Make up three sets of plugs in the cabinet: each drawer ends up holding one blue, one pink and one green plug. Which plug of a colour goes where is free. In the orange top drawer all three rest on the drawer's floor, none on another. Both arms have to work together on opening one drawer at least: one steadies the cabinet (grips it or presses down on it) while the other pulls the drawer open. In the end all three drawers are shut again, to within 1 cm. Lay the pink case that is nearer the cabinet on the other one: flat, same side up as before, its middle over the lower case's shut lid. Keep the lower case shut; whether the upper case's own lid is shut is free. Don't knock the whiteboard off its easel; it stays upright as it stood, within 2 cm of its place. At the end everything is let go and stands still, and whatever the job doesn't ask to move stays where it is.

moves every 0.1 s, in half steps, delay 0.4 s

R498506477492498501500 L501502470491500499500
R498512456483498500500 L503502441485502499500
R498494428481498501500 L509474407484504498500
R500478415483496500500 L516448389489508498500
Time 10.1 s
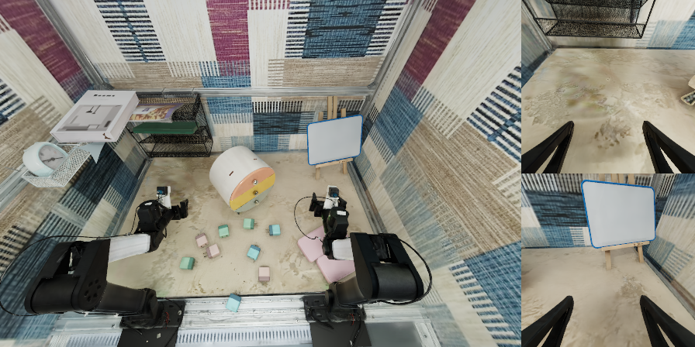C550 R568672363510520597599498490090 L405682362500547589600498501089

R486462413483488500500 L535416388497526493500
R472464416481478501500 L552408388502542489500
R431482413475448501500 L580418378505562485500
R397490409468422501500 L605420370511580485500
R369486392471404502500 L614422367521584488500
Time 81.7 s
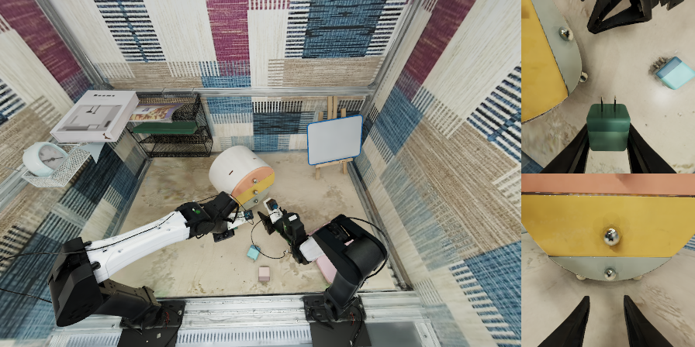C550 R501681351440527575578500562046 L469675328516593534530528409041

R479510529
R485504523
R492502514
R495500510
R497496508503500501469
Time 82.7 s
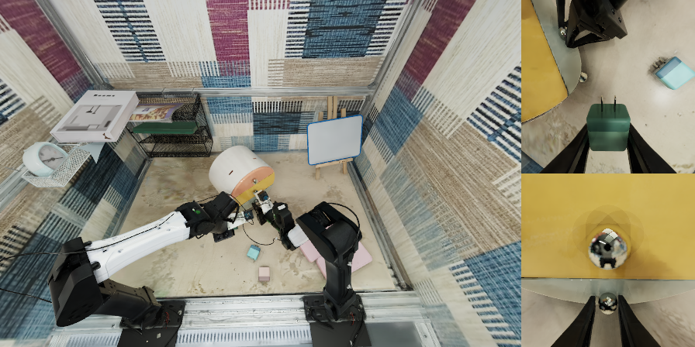C550 R493685362440528575578500563028 L469675328516593534530528409041

R535520457482500486490
R553526431473498480490
R565526413469498475490
R566528409467498474490
R563528414469498475490
R560528417469496475490
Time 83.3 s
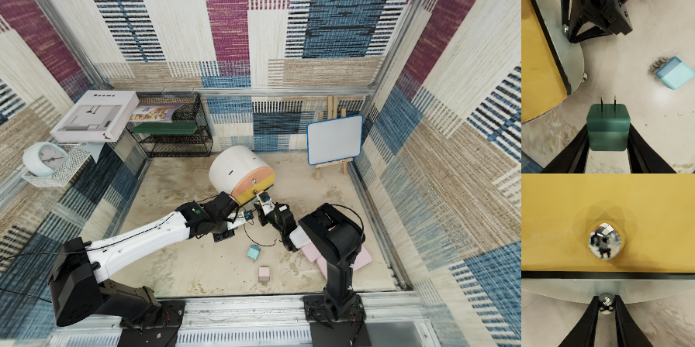C550 R496685359440531574578500563023 L469675328516593534529528409041

R549528432473496478490
R541524446476496481490
R526522462482498486490
R518520474487498488490
R509516484492498490490
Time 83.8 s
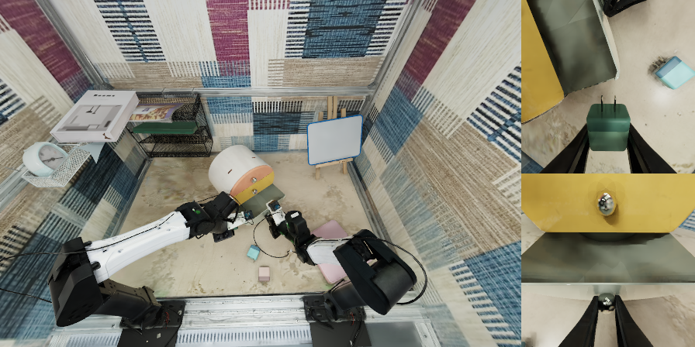C550 R507684344444545570578501562024 L469675328516593534529528409041

R505508492495498493490
R505502496499498496490
R502496499
R499494498502498499523
R499494498502498499523
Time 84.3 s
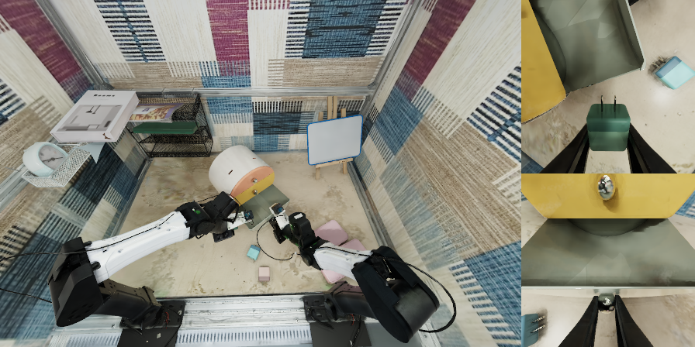C550 R511685340447553566578501562024 L469675328516593534529528409041

R499494498502498499516
R499494498
R499494498
R499494498
R517502477496496491500
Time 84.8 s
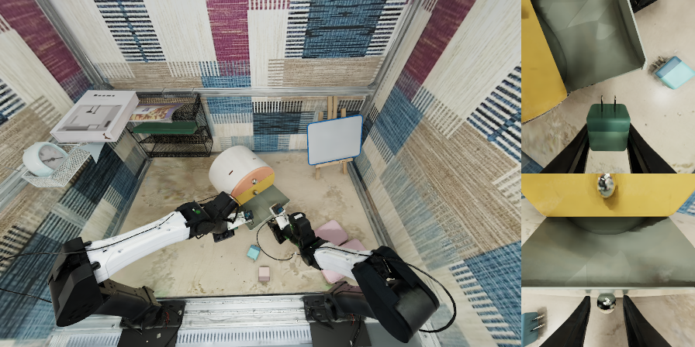C550 R511686340447553566578501562045 L469675328516593534529528409041

R534512455489496483500
R543510439495482453500
R544512436501470425500
R537522428506446397529 L520476503498496490490
R529526425510426381529 L542452503499490481490
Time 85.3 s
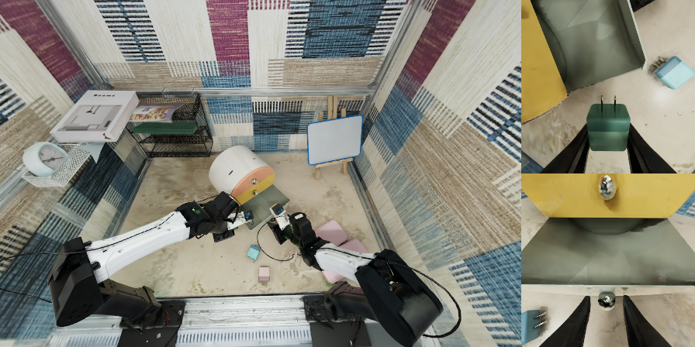C550 R512685338447554566578500563045 L469675328516593534529528409041

R527530419507406378515 L596424532504478460490
R527532415503396379500 L645404560511466440490
R520526413498384387500 L656454588503452439490
R511524410492374396500 L649514604492442445490
R499514406484368412500 L601552592485448465490
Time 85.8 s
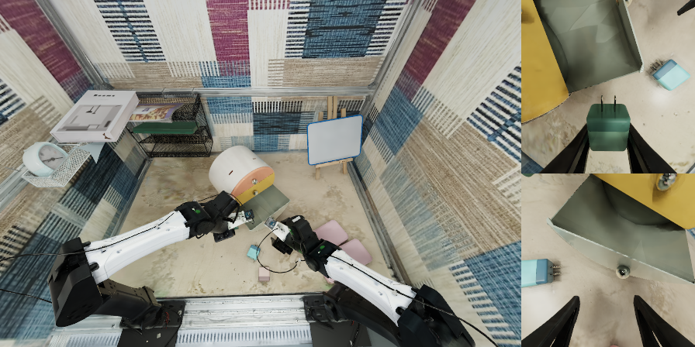C550 R515683326457571555549467581073 L471672328518592534532528409041

R486504402477364423500 L560554573487458477490
R482498419478386442500 L531522548494472483490
R480498431479406457500 L522494536501482485490
R499502453482442470500 L518488532504488488490
R509502469488466479500 L515494528503492490490
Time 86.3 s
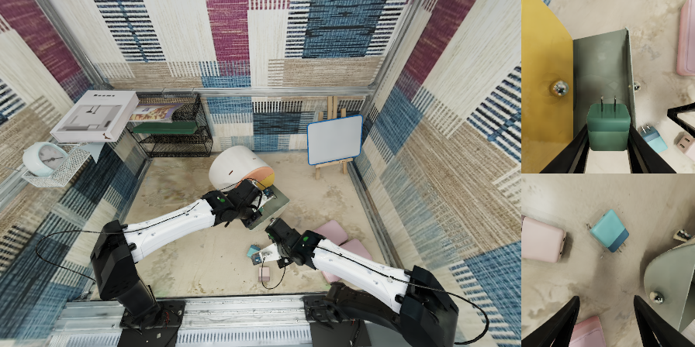C550 R512685311476593528459464584073 L494670341531586540559516421041

R514502480491484486500 L514498525503494492490
R511502485492492490500 L514498525502494493490
R506500489493494494500 L512500521502496493490
R505500490493496494500 L508500514
R503500492496496495500 L504502505
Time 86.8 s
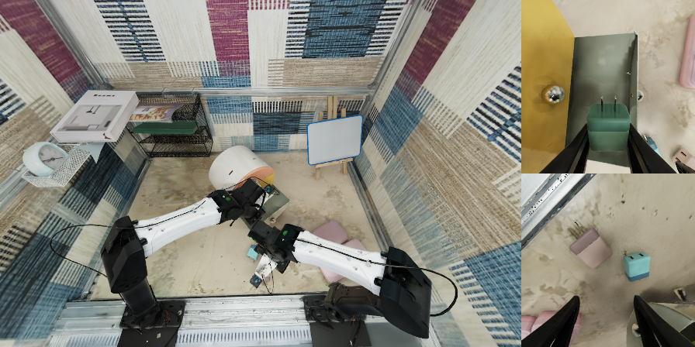C550 R507684303485598512421481558073 L496671343531586541565512425041

R502500495
R503500497
hold
hold
hold
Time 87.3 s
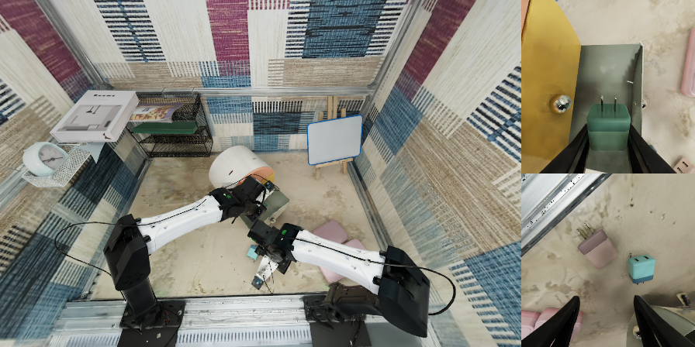C550 R508684301488599509418485555073 L498670346533584543568511427041

hold
L500508504
L497516510501500502490
L498540518
L498558522501502504490
L498572522
L497578520500502506490
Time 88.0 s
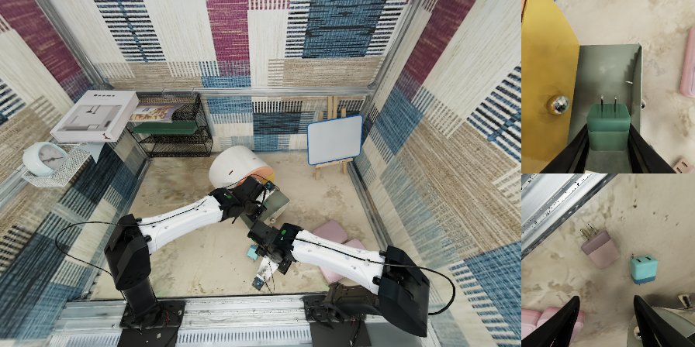C550 R509684301489599509417486555073 L498671347533584542567510427041

L498568518
L500558517
L496542512
L496532506499502503490
L496518501
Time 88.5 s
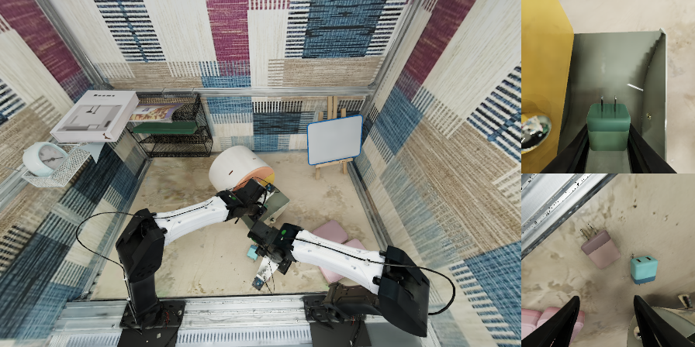C550 R509684301489599509417486555073 L498681351532585543568511428041

L498508501498502501490
L501500502500500500514
L501494504502500499510
L491490493500500504507
L481488479497500510500
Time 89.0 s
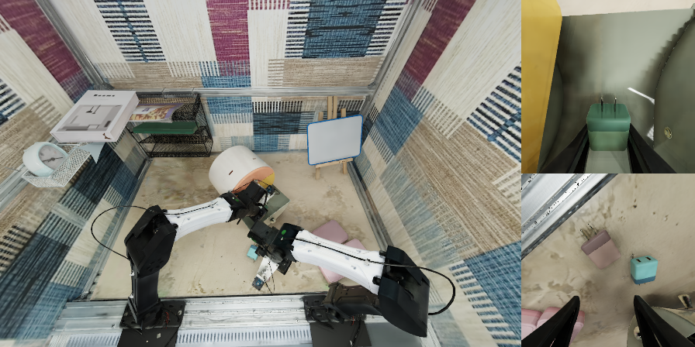C550 R509684301489599509417486555073 L499688353531585543568511428041

L477458468495500510500
L474424459497498508500
L466404434491502504500
L461398410487506499500
L427418382474512495500
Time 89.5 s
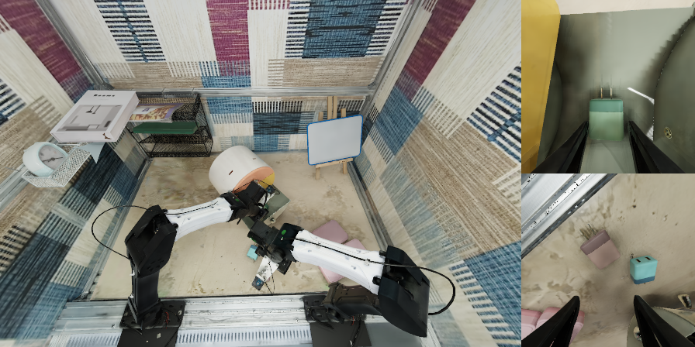C550 R509684301489599509418486555073 L498688353531586541568511428051

L397450357464516495500
R491490478488478492500 L365474353460512492500
R481480456479456484500 L353472366463506488500
R471476440473440480500 L350464392477498483500
R474480433471436479500 L354458410487494482500
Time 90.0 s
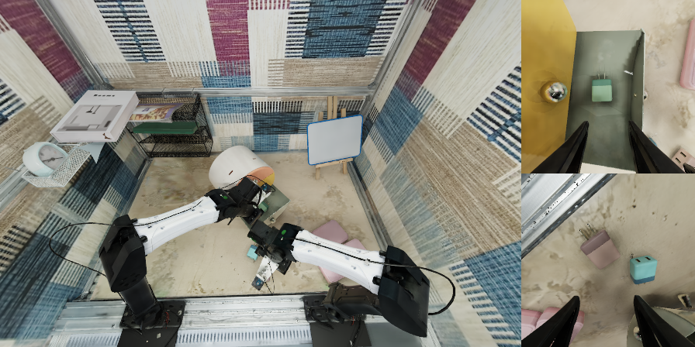C550 R508684301488599509418485555073 L495673344533586538567507426051

R496490446478456481500 L390468435496494484500
R514498463484474485500 L425478454498496490500
R526502477489488489500 L464498467
R522502485493492492500 L483514472494504502500
R518502487493496494500 L488520475493504503500
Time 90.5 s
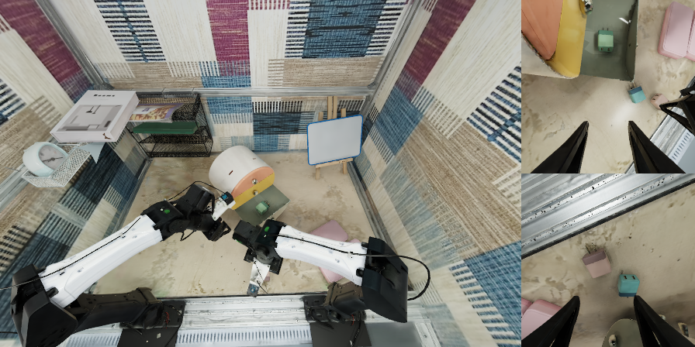C550 R500680296493600498405494532073 L464662323544586528569488429051

R517502487493496494500 L489518476493504505500
R514502491493498494500 L491512478494504502500
R511502494 L490512478494504502500
R507502497 L490510480496504501500
R504502499 L492506486
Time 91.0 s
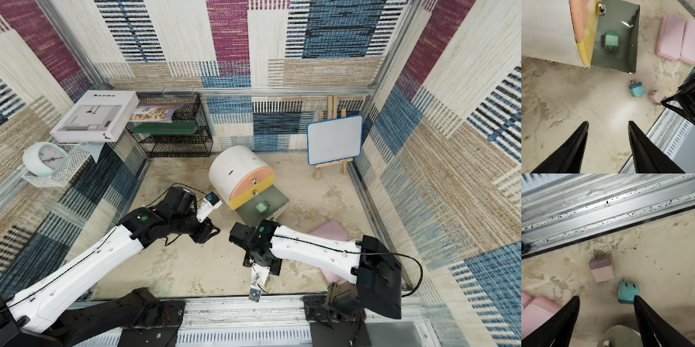C550 R501680293497600494403499524073 L459659321547583530571486431051

L497502493
hold
hold
hold
R496520501503502501500
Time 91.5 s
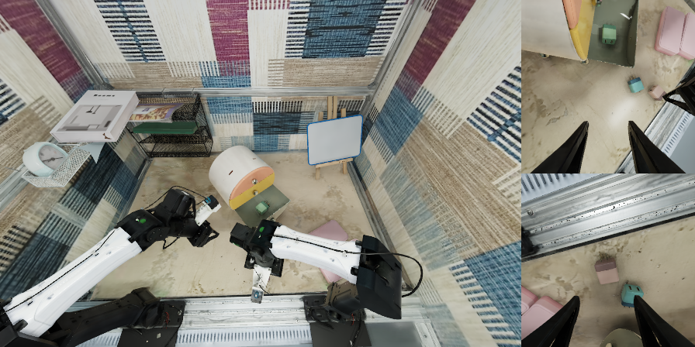C550 R502680291499600491403501523073 L457660319547584528569485430051

R493538503504504505500
R491556504504504505500
R487562505504506505500
R483560506505506507500
R483556506505506509500
R485552506505504509500
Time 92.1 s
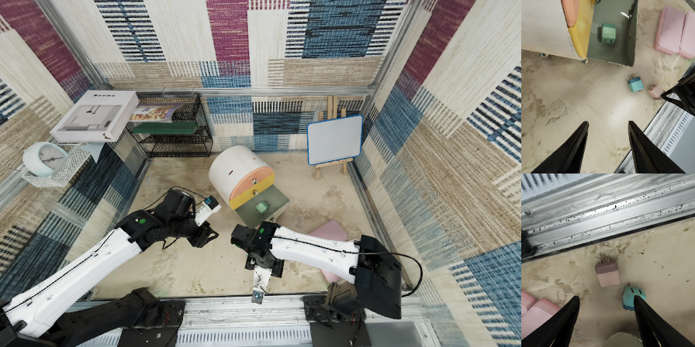C550 R503683291500600491403502523073 L457660318546584527569485430051

R485550506505504507500
R485540506504504505500
R487532505504504505500
R489516504504502505500
R492506501
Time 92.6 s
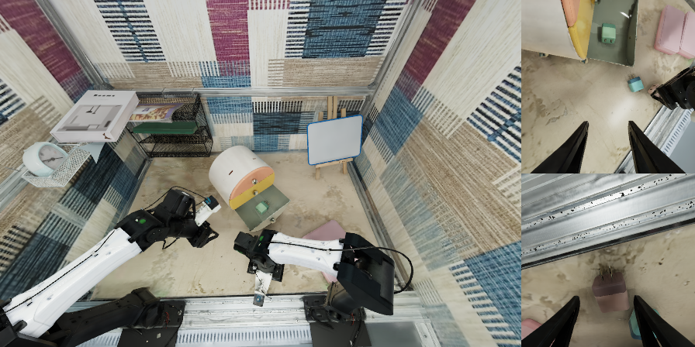C550 R504694290500600491403502524073 L457660318546584527569485430051

R492500501503500501500
R494498500
R494498500502500499460
R494498502503500501460
R494498502503500501474
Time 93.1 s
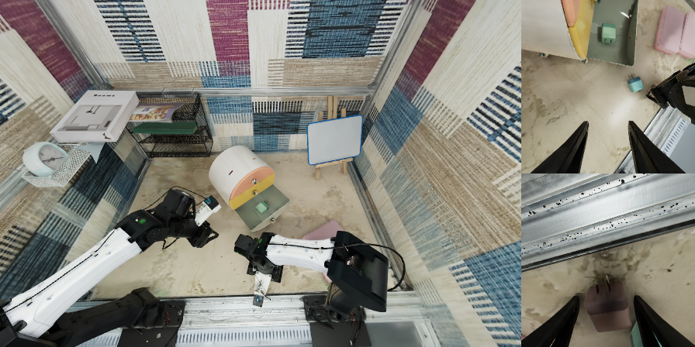C550 R503699291499600491403501524073 L457660318546584527569485430051

R496498501503500501488
R496498501503500501488
R496498501503500501488
R496498501
R497498503
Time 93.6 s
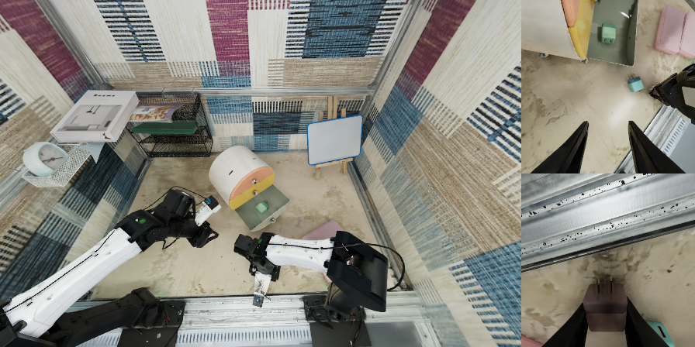C550 R503699290499600491403502524042 L457660318546584527569485430051

R501474504502504499490
R505452507501506497490
R508416527507514502490
R512388549515524505490
R518378594526546518490
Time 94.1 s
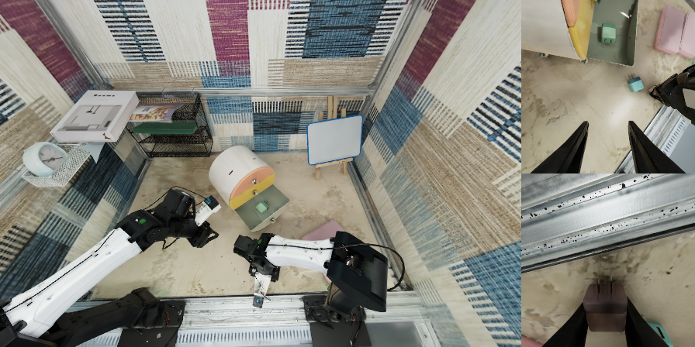C550 R503699290500600491403502523042 L457660318546584527569485430051

R526382629532566528490
R527390650534568532490
R520390655534562532490
R500412663528546528490
R488432670523532526490
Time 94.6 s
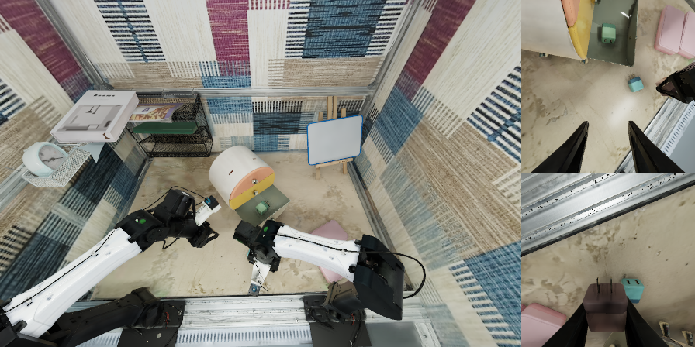C550 R502682300491600500407492537042 L457660318546584527569485430051

R496474679516530520490
R506504680514528514490
R530520668513530512490 L522512517503482507500
R542522662515532511490 L545526534505464513500
R540514622512524510490 L593554518508448516511
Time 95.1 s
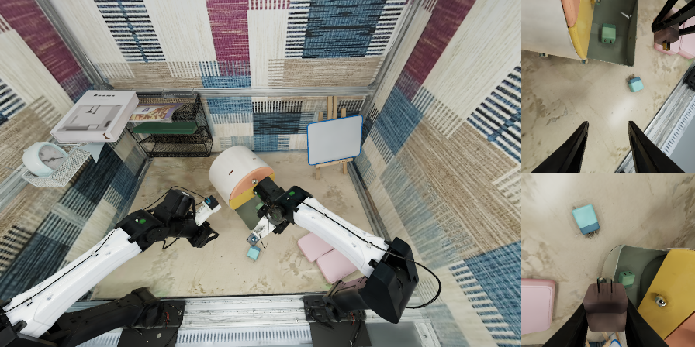C550 R506665332479595523431469565042 L457660318547584527569485430051

R528508586512516508490 L622572505513434517511
R508496548509506507490 L630572472523434509507
R494490528509500507490 L623570453530434501500
R490488523509498507490 L581548460529446498500
R491488521508498505490 L547534471522460496500
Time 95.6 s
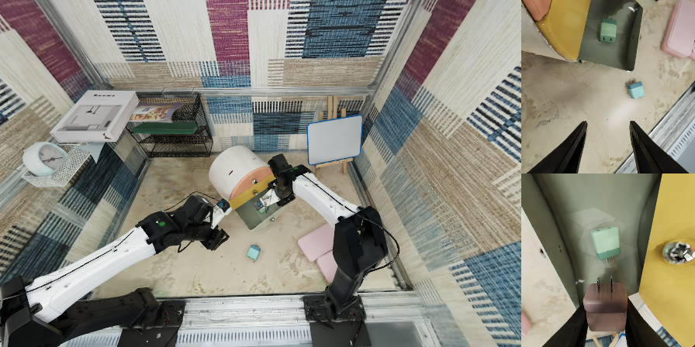C550 R516672360484594530449466579042 L468667317538587531576490436058

R492488518507498506490 L514510503518468495500
R492488518507498506490 L500498517514476497500
R492490518507498506490 L494498519511484500500
R494494513505498502490 L494502513508490503500
R497498508 L494504511508492505500
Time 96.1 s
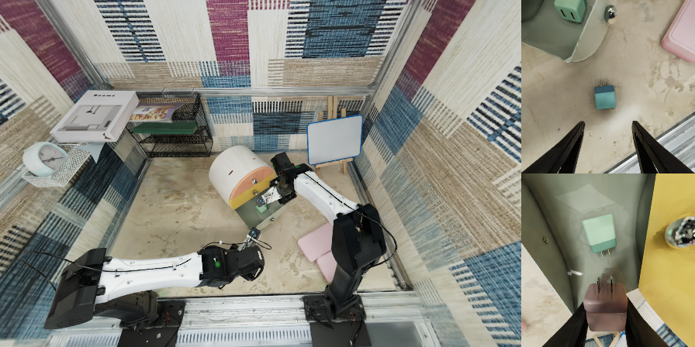C550 R517673362484594531451465580042 L489681302525586544587499451061

L493504509507494506500
L494502507506496504500
L497500503
hold
hold
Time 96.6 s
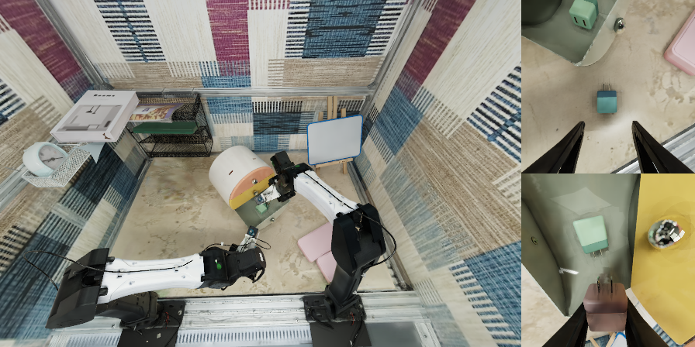C550 R515671364481592534451462578041 L489681304524584549591499458061

hold
hold
R500514496499510498490 L502512506
R499528492499518498490 L506526511498498501500
R491546493499520498490 L509546514
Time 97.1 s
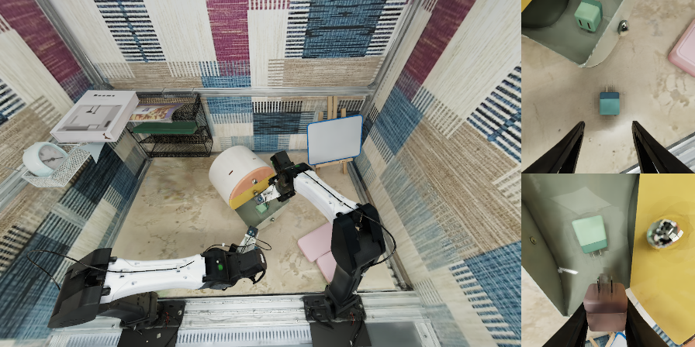C550 R515671365481592534450461578041 L489681305522583552591501459061

R481562490497518497490 L510560515496502501500
R474564493497512497490 L509562518
R473562495499510498490 L509560518
R481550494499508498490 L512554515496504495500
R487540494499508498490 L512550515496506495500
R495522498499506498490 L509544514497506497500
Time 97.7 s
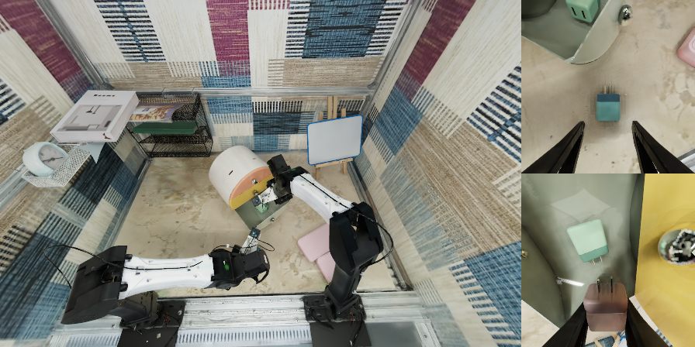C550 R513676364483592535455462580041 L490688306520583551592503460061

R499514498500506500490 L508540510497506497500
R501508497500506500514 L506528504495504498500
R502506499500506500509 L503518501495504498500
R510504488495502498506 L498514501
R519504476491500493500 L500510500496502500500
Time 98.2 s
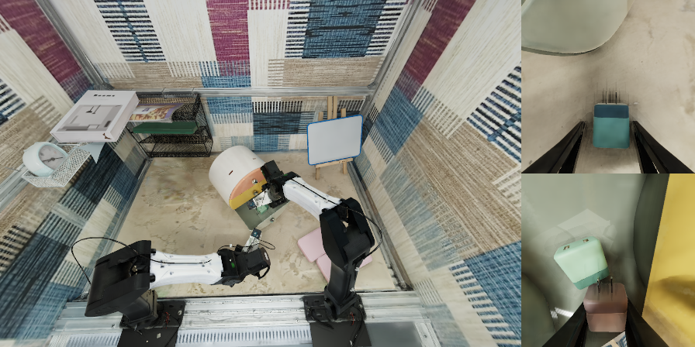C550 R509682365484592535456462581041 L490697310519584551592504461061

R533478475490500495500 L500506500497502499468
R544448475490500497500 L503504503499500498468
R565418458488520509500 L490510495495502504482
R580400440488540519500 L476516488492504512489
R590390406488570535500 L474482482494502513489
